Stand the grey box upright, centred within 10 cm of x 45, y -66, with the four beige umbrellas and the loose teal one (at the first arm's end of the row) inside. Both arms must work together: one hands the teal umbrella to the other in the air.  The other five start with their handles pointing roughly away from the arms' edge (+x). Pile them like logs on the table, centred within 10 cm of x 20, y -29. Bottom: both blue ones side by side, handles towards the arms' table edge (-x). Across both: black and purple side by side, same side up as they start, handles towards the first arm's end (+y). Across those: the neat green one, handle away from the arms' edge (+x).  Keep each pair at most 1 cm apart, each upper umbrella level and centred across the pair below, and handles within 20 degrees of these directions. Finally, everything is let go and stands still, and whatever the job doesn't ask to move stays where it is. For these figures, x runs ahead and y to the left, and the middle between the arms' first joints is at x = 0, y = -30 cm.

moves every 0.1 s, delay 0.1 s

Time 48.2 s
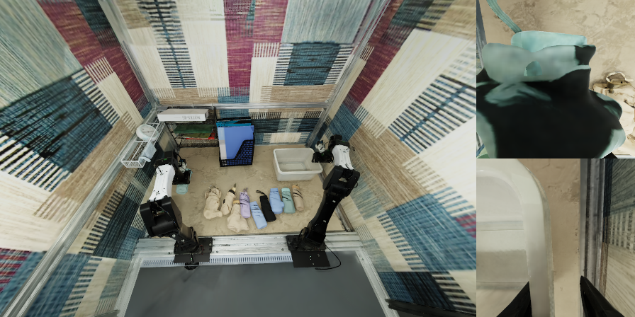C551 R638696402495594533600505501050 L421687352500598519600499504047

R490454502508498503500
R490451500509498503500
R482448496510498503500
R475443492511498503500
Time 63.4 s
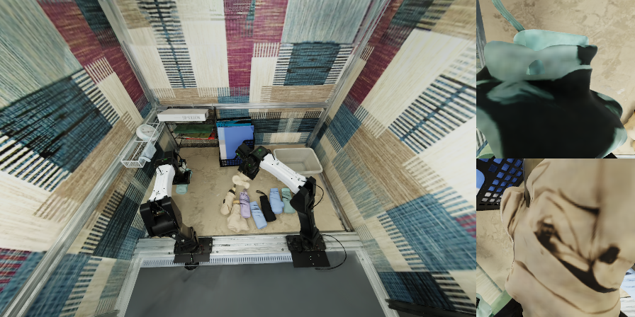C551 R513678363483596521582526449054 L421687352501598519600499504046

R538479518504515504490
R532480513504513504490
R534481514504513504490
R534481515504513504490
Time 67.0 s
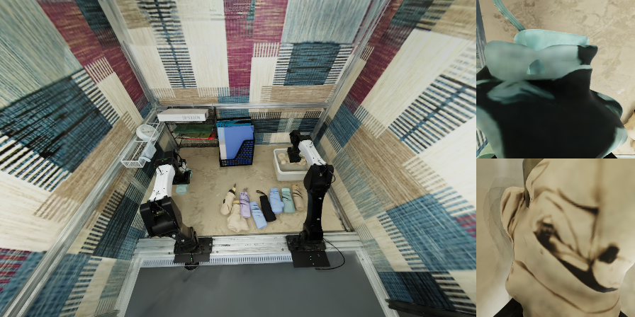C551 R597699405513597520504519402054 L421687352500598519600499504046

R505531510
R504527509
R503517508
R502513508503500501490
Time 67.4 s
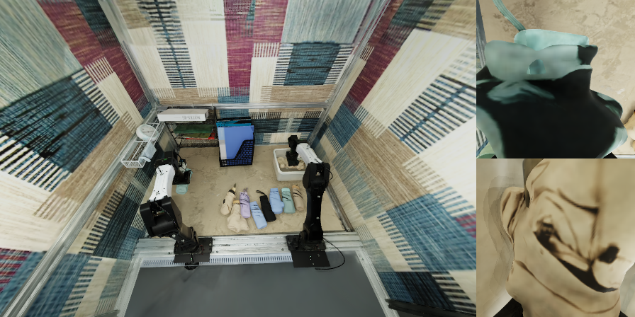C551 R598710406514598516504515401054 L421687352500598519600499504046

R502510509504500501490
R502512507503501501490
R502513505
R501511505
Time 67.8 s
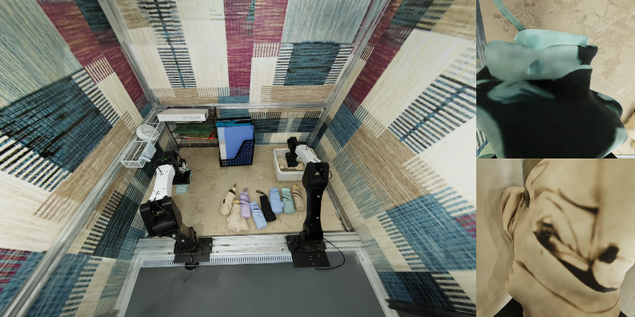C551 R598714407514598517504517401054 L421687352500598519600499504046

R501508504
R501506504
R501507504
R501508504
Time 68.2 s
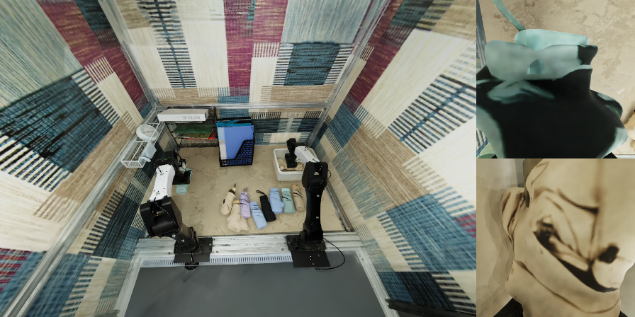C551 R598717408514598517504517401054 L421687352500598519600499504046

R501507503
R501505502
R501505501
R501505501
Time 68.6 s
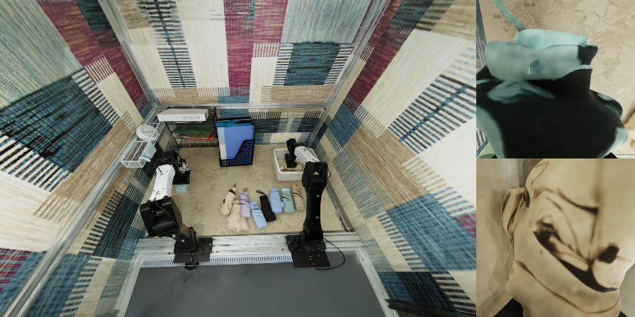C551 R598718409514597518504518402054 L421687352500598519600499504046

R501504500
R501504500
R501504500
R501503500
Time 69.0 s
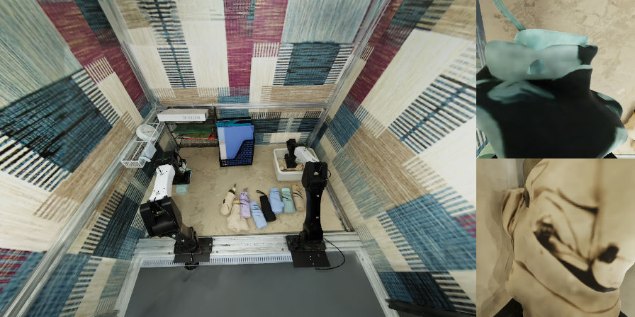C551 R598719409514597518504518402054 L421687352500598519600499504046

R501502500
R501502500
R501502499
R501502499
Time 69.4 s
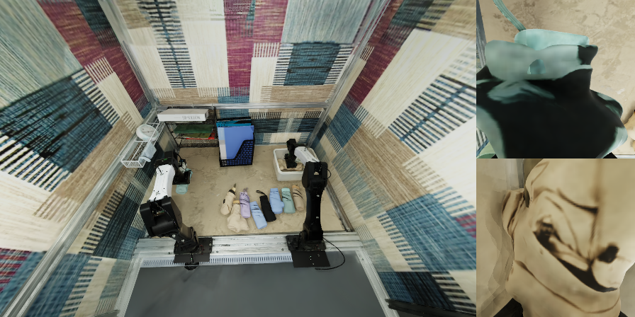C551 R598719409513597519504519402054 L421687352500598519600499504046

R500502499
R500502499
R501502499
R500502499
R500502499
R500502499499500500518
R500502499499500500518
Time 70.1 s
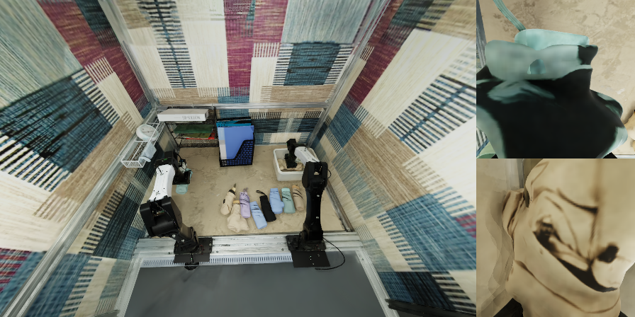C551 R599719409513597519504519402056 L421687352500598519600499504046

R500502499499500500512
hold
R498499500
R498499500
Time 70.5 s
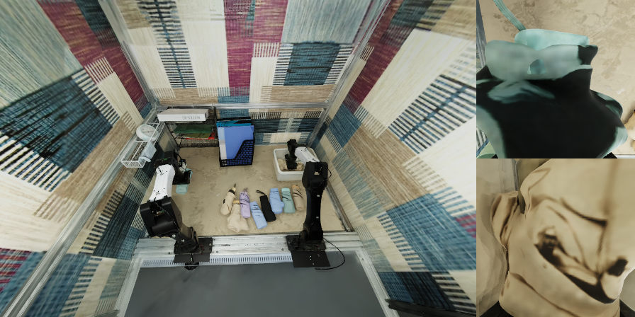C551 R599719409513597519503518402070 L421687352500598519600499504046

R496487498
R495476495
R495456494503500500500
R496438493505500500500
R497418492509500499500
R497424495510499499500
